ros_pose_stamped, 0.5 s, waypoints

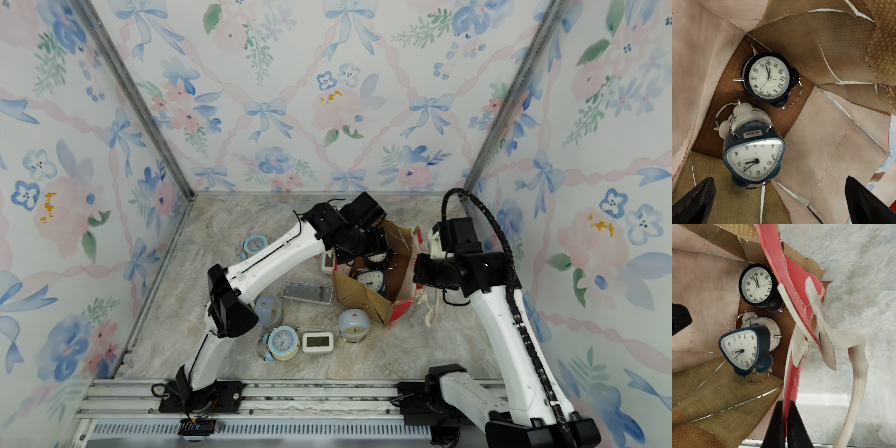R 238 -254 244, 45 18 -87, -10 -96 -25, 3. L 314 -128 225, 30 -41 -86, 4 -90 44, 91. Camera -120 -42 884, 63 0 -78, 0 -100 0
right_pose: {position: {x: 0.2375, y: -0.2539, z: 0.2444}, orientation: {x: -0.965, y: 0.076, z: -0.226, w: 0.112}}
right_gripper: {position: 0.0035}
left_pose: {position: {x: 0.3136, y: -0.1278, z: 0.2252}, orientation: {x: 0.964, y: 0.051, z: 0.144, w: 0.218}}
left_gripper: {position: 0.0912}

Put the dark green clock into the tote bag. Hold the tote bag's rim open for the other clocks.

right_pose: {position: {x: 0.2416, y: -0.2529, z: 0.2464}, orientation: {x: -0.962, y: 0.078, z: -0.235, w: 0.114}}
right_gripper: {position: 0.0000}
left_pose: {position: {x: 0.3062, y: -0.1284, z: 0.3371}, orientation: {x: 0.912, y: 0.051, z: 0.215, w: 0.345}}
left_gripper: {position: 0.0918}
